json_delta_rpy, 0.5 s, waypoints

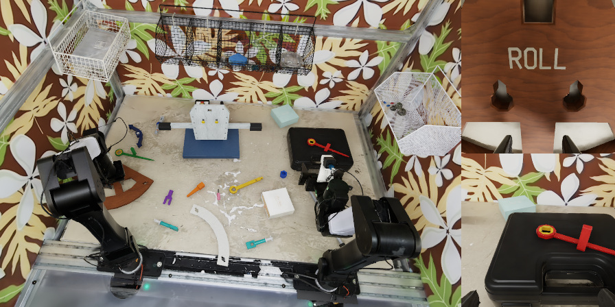R 354 -288 101, 98 6 -20, 6 -100 2, 95. L 256 435 25, 0 0 -100, 49 -87 0, 42. Camera -158 2 876, 57 2 -82, 8 -100 3

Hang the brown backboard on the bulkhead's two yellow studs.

{"left": {"position": {"x": -2.5, "y": -2.7, "z": -10.8}, "rotation": {"roll": -0.1, "pitch": 0.1, "yaw": -0.2}}}
